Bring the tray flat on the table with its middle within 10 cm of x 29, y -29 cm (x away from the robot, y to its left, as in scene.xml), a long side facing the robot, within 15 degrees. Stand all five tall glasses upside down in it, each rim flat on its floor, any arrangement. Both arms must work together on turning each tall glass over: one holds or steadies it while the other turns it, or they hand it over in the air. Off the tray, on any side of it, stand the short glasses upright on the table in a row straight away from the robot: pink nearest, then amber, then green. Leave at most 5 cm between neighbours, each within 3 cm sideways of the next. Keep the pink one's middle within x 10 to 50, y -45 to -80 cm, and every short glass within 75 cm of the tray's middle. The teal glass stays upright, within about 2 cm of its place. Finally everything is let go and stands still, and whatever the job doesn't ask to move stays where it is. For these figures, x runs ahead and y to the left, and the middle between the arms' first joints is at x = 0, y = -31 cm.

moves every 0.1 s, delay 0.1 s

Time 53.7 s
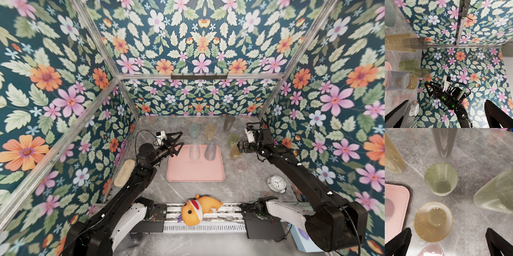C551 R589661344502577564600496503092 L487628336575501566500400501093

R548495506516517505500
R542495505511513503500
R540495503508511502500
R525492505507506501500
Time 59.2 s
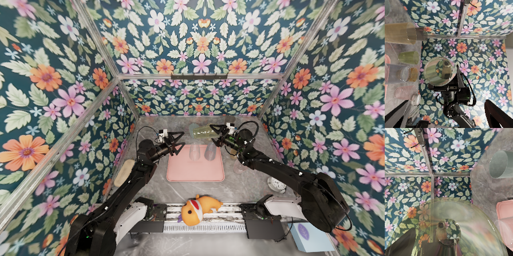C551 R523632350423507563505600495081 L489628336582502557501400502093

R498490505503503505490
R499492505502503504490
R499495504502502503490
R498496504501502503490
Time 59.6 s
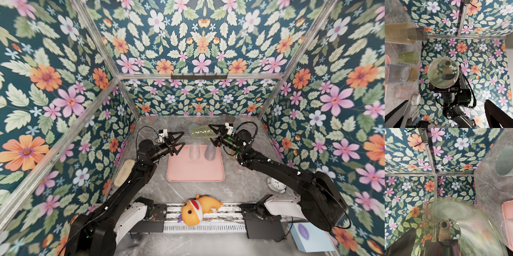C551 R523630351423505564503600496081 L489628336582502557501400502093

R498497503
R498498501
R499498500
R499498500
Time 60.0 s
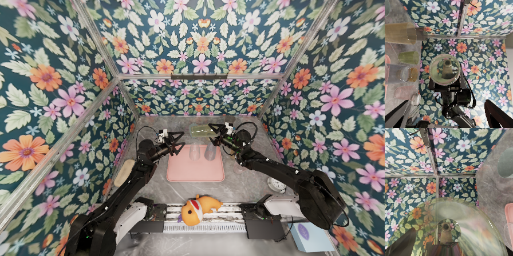C551 R523630352424503565501600497081 L489628336582502557501400502093

hold
hold
hold
L508496511503499498500
L517492522506498497500
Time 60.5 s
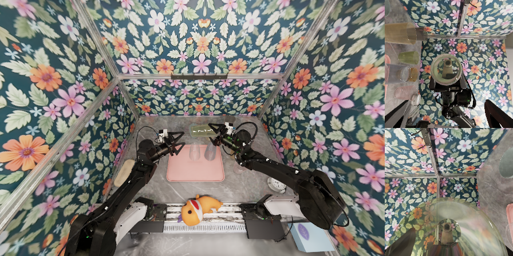C551 R523629352424502566500600497081 L489628337582502557501400502093

L529495531505499497500
L537497533503500497500
L537495528503500497500
L535494524502500497500
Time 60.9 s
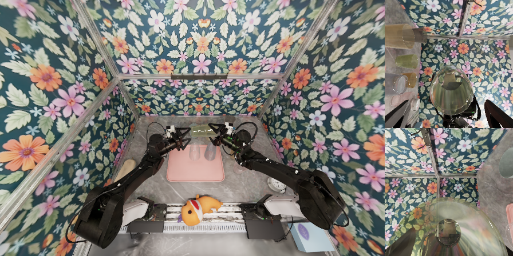C551 R523629352424502566500600497081 L499631346583502555501400502093

L527494515502501498500
L522495510501501498500
L512497505
L507498502
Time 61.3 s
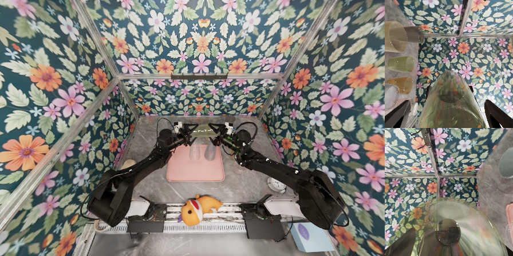C551 R523629352424502566500600497081 L508630351585501553501400501093

L503498500500500499461
L502498500500500499461
L502498500500500499479
R500498500 L502500499499500499490
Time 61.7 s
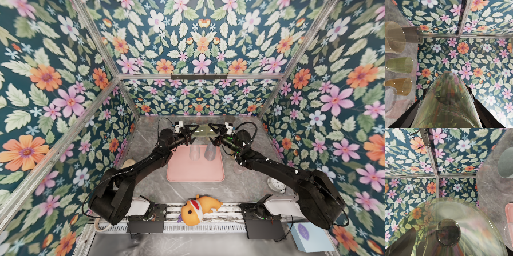C551 R523630352425503566501600496081 L508630352584501554501400501065

R500498500 L502500499499500499490
L502500499499500499490
R500498500501500500514 L502500499
R500498500501500500513 L502500499
R500498500501500500510
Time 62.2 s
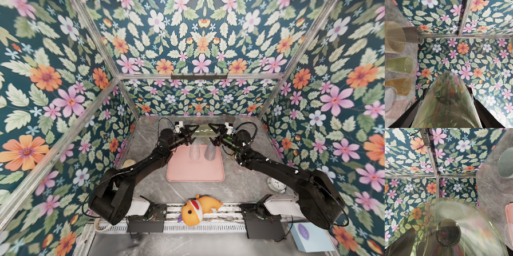C551 R523630352425503566501600497087 L509630351584501554500400501065

L498499501
R500502499 L497498501
R500502499 L497498501
R505505484499497498500 L497498501
R510508469498494497500 L498498500
R524525464498493490500 L503514485500504514490
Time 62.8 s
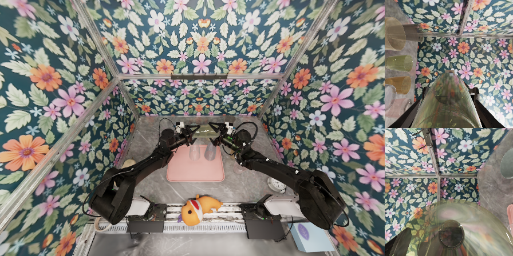C551 R524629349424502565500600498092 L510630351585501553500400503065

R535541466498493483500 L506530469499508529490
R547551493499497471500 L505525461503511541490
R556551516502500462500 L504516457507514547490
R559544533505503454500 L502516458509516550490
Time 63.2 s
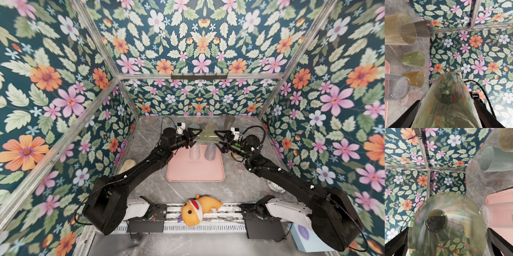C551 R538638346425517564521598498092 L512631343585522548527404496065

R554540536505501450500 L500521459510517552490
R549543536503499447500 L499532459510518554490
R548548534502499445500 L496538460510519555490
R549548534501499444500 L492545467510519555490
